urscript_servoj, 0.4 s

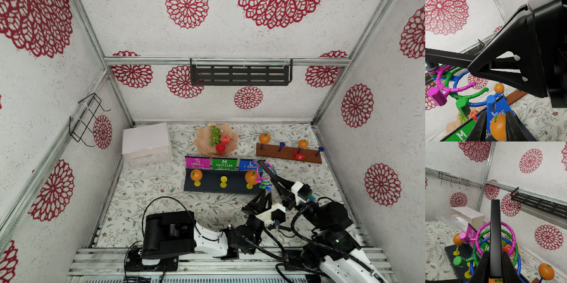R joints 28 20 17 11 -17 -12, 195 -143 303, 69 70 17, 65 -71 27, 13. L joints -87 107 48 75 -58 44, 168 -116 245, 88 -46 15, -33 -80 -49, 21. Camera -115 75 894, 63 -1 -78, 0 -100 0
servoj([0.4833, 0.3493, 0.3018, 0.1880, -0.2909, -0.2128]) # right
rq_move(218) # right
servoj([-1.5105, 1.8593, 0.8310, 1.3156, -1.0073, 0.7694]) # left
rq_move(198) # left

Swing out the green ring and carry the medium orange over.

servoj([0.4993, 0.3453, 0.3062, 0.1649, -0.2626, -0.2204]) # right
rq_move(255) # right
servoj([-1.5650, 1.6019, 0.8123, 0.8101, -1.0924, 0.5843]) # left
rq_move(197) # left
